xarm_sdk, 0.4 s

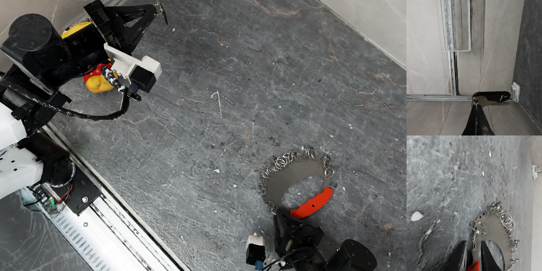R 271 -112 20, 30 75 -58, 58 34 74, 17. L 323 305 269, 99 -17 -2, -2 0 -100, 2. Camera 145 -2 750, 19 18 -97, 70 -71 0
right.set_servo_cartesian([271.2, -112.0, 20.1, 128.3, -19.6, 143.2])
right.set_gripper_position(156)
left.set_servo_cartesian([322.7, 304.9, 269.1, -91.0, -0.3, -99.6])
left.set_gripper_position(18)

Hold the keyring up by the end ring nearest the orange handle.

right.set_servo_cartesian([270.7, -111.9, 19.3, 128.3, -19.8, 142.6])
right.set_gripper_position(150)
left.set_servo_cartesian([322.7, 304.9, 269.0, -91.1, -0.2, -99.6])
left.set_gripper_position(0)
